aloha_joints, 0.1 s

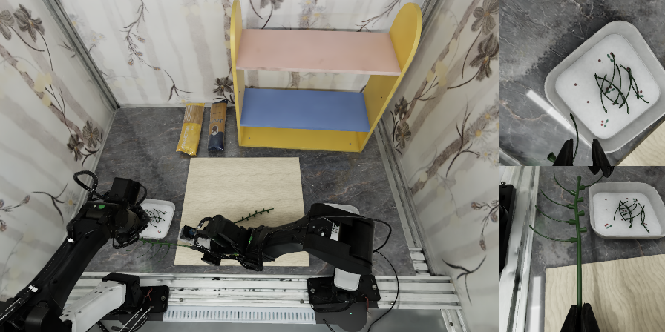R joints 70 101 44 23 -7 -6, 132 125 63, 15 80 -57, 98 -18 1, 4. L joints -9 59 40 -57 -7 -50, 196 298 86, 25 11 -96, 64 -76 8, 17. Camera -123 -50 894, 54 0 -84, -4 -100 -3
[-0.152, 1.031, 0.698, -0.997, -0.128, -0.875, 0.18, 1.216, 1.760, 0.760, 0.396, -0.129, -0.104, 0.04]

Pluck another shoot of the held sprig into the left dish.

[-0.154, 1.027, 0.694, -0.993, -0.130, -0.880, 0.18, 1.216, 1.760, 0.760, 0.396, -0.129, -0.104, 0.00]
